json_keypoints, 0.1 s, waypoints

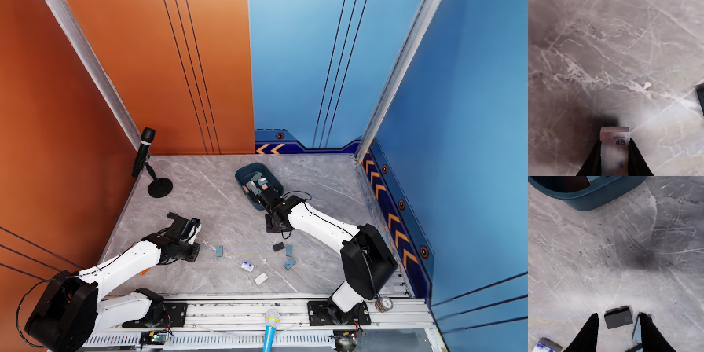R 280 -113 95, 32 3 -95, 10 -100 0, 39. L 212 220 21, 31 -8 -95, -29 -96 -1, 23. Camera -126 -61 874, 64 0 -76, -1 -100 -1
{"right": {"points": [241.1, -117.7, 208.8, 277.0, -83.9, 95.4, 282.8, -143.0, 95.2]}, "left": {"points": [174.6, 229.9, 135.0, 205.9, 199.4, 21.2, 218.2, 240.5, 21.6]}}

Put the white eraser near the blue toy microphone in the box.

{"right": {"points": [175.7, -150.2, 190.3, 217.4, -119.6, 78.0, 217.1, -179.2, 77.4]}, "left": {"points": [189.9, 220.0, 202.4, 222.8, 193.4, 89.0, 232.3, 223.5, 89.1]}}
